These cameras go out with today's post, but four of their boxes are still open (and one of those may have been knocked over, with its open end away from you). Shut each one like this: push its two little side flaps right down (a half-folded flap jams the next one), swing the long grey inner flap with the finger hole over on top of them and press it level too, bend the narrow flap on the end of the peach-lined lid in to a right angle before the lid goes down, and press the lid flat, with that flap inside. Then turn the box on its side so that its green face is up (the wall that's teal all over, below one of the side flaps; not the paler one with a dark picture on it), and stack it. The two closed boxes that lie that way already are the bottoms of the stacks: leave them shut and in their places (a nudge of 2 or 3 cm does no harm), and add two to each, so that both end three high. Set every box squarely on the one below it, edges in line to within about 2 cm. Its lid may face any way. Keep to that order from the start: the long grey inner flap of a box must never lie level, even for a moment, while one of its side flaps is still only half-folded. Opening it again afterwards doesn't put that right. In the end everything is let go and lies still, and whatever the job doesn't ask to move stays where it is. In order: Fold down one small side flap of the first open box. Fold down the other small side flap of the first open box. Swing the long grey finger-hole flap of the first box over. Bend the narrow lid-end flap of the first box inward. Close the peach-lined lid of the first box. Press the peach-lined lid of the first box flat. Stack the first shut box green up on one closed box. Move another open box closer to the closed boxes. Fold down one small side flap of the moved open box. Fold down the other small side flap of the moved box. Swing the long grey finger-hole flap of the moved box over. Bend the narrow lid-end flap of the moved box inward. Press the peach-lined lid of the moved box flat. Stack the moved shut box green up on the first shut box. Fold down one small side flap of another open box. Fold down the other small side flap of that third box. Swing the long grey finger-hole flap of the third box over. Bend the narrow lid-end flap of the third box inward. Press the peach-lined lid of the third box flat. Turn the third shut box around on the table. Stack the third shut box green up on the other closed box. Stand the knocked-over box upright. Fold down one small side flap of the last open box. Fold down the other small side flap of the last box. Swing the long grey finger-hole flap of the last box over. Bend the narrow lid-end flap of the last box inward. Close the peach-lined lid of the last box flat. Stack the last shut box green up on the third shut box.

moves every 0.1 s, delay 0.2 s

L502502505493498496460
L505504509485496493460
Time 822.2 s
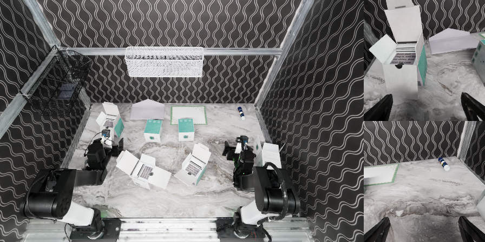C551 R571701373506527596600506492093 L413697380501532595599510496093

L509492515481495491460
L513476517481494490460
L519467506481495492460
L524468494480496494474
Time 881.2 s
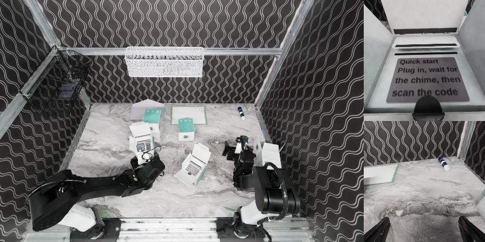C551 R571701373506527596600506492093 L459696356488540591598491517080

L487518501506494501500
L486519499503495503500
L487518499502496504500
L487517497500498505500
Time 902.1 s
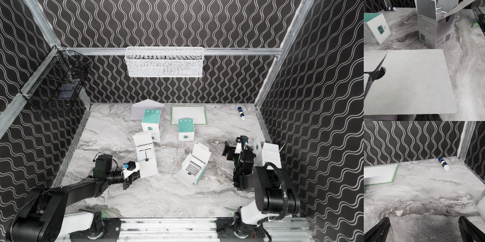C551 R571701373506527596600506492093 L460704333588540525526502404000

L493464522494500501500
L490476531495500501500
L490485535495501501500
L492493528495502500500
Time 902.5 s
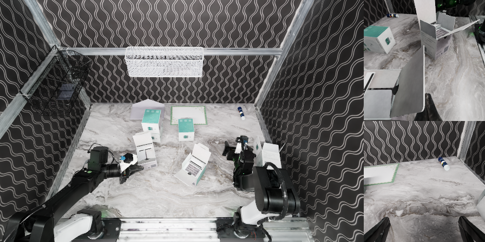C551 R571701373506527596600506492093 L459691337588541525527500404000

L493491530497502500500
L492487532
L493487530500501499500
L493497532501500499500
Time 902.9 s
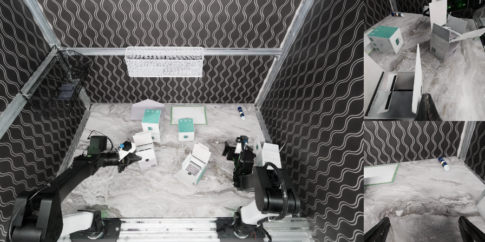C551 R571701373506527596600506492093 L456688347587543523527498404000

L493509532501500499500
L494510527
L494516527504500500500
L495520525507500500500
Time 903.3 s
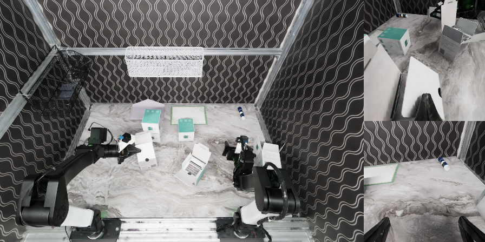C551 R571701373506527596600506492093 L454688356587543523527497404000

L497525517504500499500
L498527506500500499500
L499521499
L499517498
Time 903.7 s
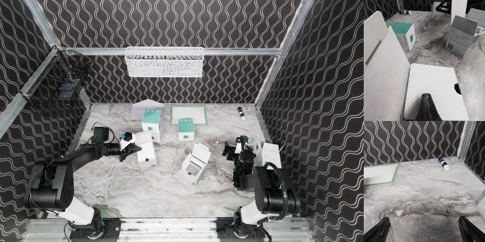C551 R571701373506527596600506492093 L453695361587543524527500404000

L499510500498500499500
L499509499496500500500
L499501495494499500500
L499494492492499500500
